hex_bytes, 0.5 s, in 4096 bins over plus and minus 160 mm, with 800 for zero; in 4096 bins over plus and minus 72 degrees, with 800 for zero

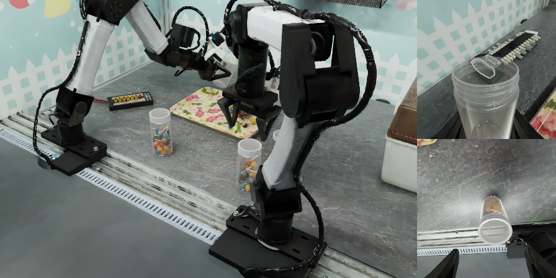R 85 464 752, -1 100 2, 77 2 -64, 78. L 53 544 1263, 88 37 31, 24 22 -94, 52. Camera 629, 0 55 84, 100 0 0

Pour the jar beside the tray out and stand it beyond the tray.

7FE8028078008008002A97927B78997EF8D972591A
